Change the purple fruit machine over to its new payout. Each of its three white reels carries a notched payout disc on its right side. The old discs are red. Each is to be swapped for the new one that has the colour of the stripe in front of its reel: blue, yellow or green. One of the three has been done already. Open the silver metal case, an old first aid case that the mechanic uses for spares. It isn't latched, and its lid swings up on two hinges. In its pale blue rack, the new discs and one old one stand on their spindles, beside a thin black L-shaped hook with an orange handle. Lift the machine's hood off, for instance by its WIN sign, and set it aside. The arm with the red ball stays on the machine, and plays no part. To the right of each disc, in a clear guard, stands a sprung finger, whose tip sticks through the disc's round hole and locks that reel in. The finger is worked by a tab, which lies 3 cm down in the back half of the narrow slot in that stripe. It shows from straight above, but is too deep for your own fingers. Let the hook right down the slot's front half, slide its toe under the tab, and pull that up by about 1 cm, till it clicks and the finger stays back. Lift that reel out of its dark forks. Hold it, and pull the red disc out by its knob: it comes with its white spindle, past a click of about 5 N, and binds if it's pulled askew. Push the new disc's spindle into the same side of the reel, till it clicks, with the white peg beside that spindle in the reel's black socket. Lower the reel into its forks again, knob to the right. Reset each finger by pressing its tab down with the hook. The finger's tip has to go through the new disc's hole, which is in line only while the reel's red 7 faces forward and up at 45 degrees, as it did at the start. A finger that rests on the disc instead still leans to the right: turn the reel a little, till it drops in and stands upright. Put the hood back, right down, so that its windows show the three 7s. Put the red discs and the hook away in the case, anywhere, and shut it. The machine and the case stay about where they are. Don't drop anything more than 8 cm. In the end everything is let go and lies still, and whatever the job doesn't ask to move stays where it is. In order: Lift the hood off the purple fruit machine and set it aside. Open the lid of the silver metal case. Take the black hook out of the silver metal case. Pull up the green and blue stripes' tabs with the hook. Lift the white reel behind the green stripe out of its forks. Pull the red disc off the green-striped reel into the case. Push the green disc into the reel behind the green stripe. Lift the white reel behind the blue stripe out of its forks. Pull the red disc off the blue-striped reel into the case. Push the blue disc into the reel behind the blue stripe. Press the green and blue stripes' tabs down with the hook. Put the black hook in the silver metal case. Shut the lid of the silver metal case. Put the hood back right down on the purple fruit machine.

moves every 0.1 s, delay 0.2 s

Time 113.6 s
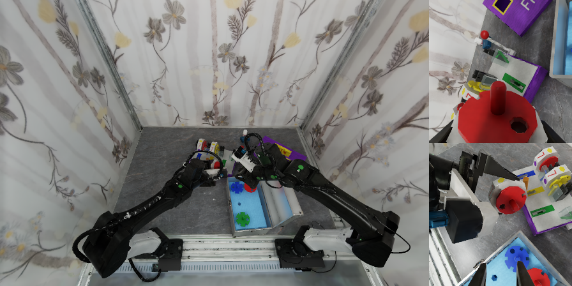C551 R527663335438570536556508582029 L503684352555550567525566429075

R474498501502495508500 L503476479504502485490
R482498500502497507500 L506479486504503488490
R485499500501497506500 L506481488504503490490
R486500500501497505500 L504484489504502491490
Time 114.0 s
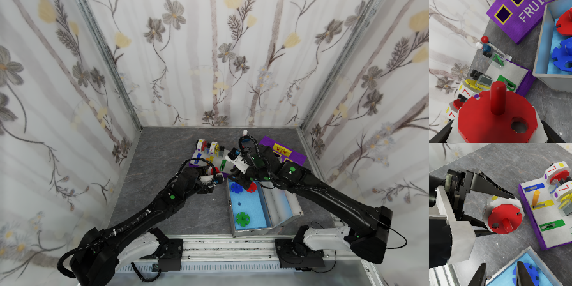C551 R521663335433566535553508585029 L501682345559545567531564429075

R486500499500497505500 L504483487504503491490
R486501499500497505500 L503482487505502491490
R486502499500497505500 L503483488505502491490
R486502499500497504500 L503485488504502491490
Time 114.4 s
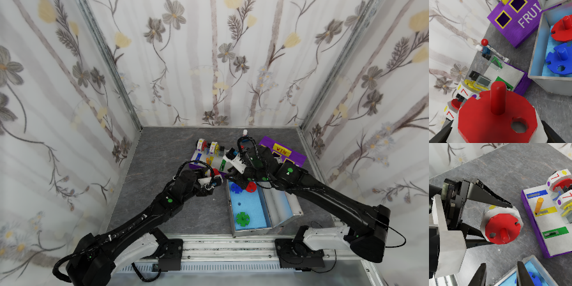C551 R518663336431563535551509586029 L501681343561543566534562429075

R488501498500497504500 L502485491504502492490
R490501499500498503500 L503484494505502493490
R493501499499498503500 L504484496505502494490
R494501499 L505486496505502495490
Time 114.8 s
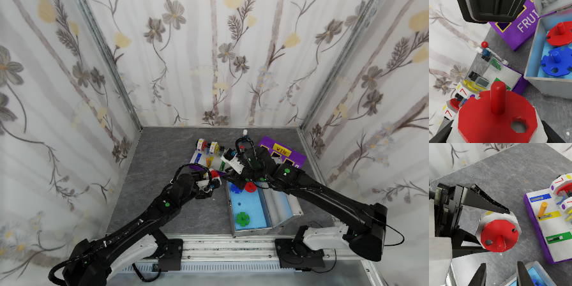C551 R516663336429561534549509587029 L500680340563540566537560429075

R495502499 L505486497505502495490
R495502499 L505486497505502495490
R496502499 L505486497505502495490
R498501499 L504486498504502496490
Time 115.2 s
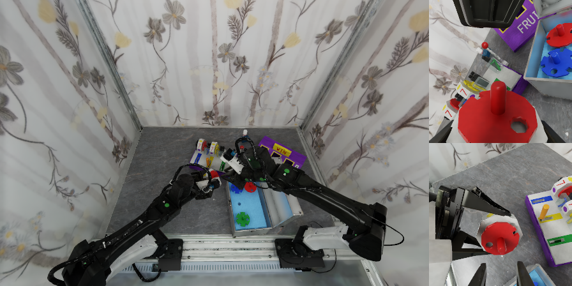C551 R515663336428560534548509587029 L500680340563540566537560429075

L503489499503501497490
L502494500
L502496500
L501498500
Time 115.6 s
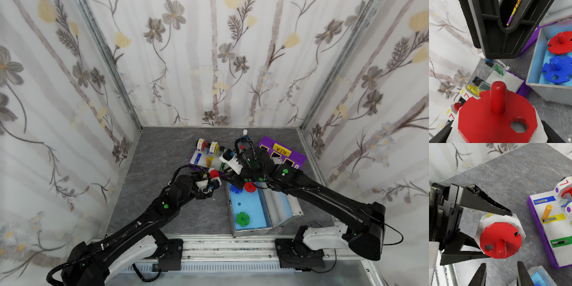C551 R514664335427560533548511587029 L501677339565535567538561430075

hold
hold
R496506502502499502500
R491512504503498504500
R492510503503498504500
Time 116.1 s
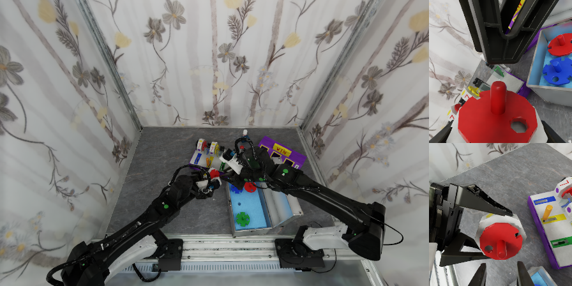C551 R514664335426559533547511587029 L501677339566535567538561431075

R490506504504498505500
R488501505504498506500
R489501505504498506500
R490503504503498504500
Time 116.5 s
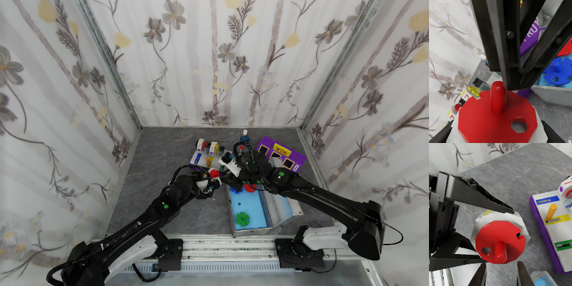C551 R512669336425557532546511588029 L501677339566535567538561431075

R490502504503498503500
R491501504502499503500
R491502503
R492504502
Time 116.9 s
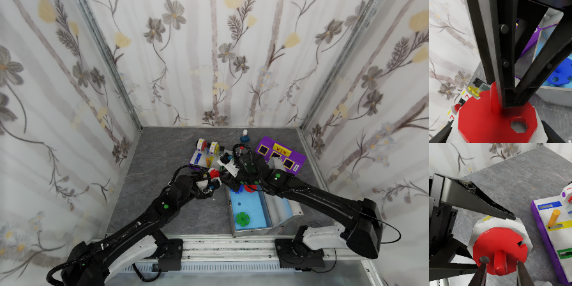C551 R510671337422554533545511589029 L501677339566535567538561431075

R492504503
R494503502
R496501502
R498500501
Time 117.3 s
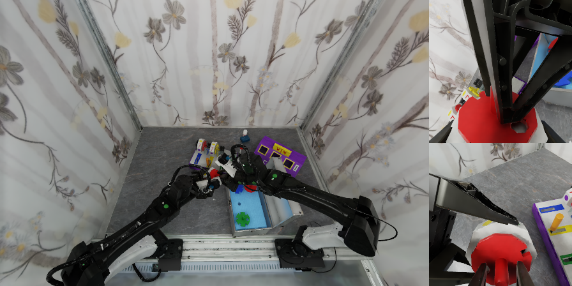C551 R508672338421553532544511589029 L501677339566535567538561431075

hold
hold
hold
hold
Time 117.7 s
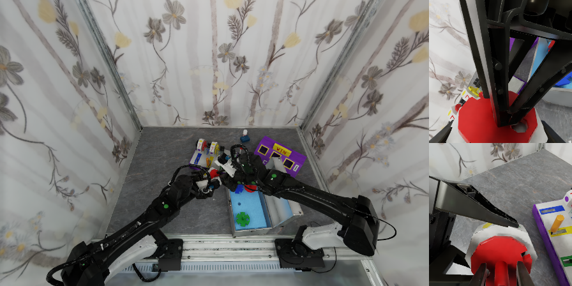C551 R507672338421552532544511589029 L501677339566535567538561431075

hold
R499501500500500500470
R500500500501500500470
R500501500500500500488
R500501501501500499488
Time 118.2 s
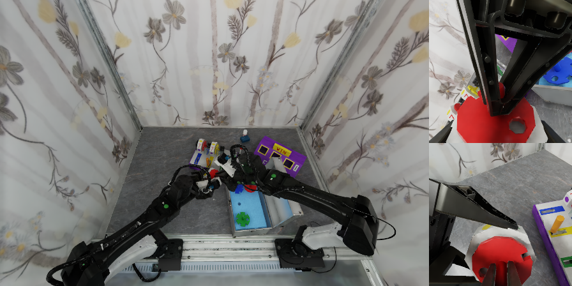C551 R507672338421552532544511589012 L501677339565535567538561430075

R501501501501500499488
R501500501 L499499500
L498501501500500500490
R502499500502500500490 L496503502500499501490
R503499499 L494506502499498502490
R503498499502500502490 L492508503499497503490
R504497498 L490510503498496504490
R506495498 L488512504498495505490
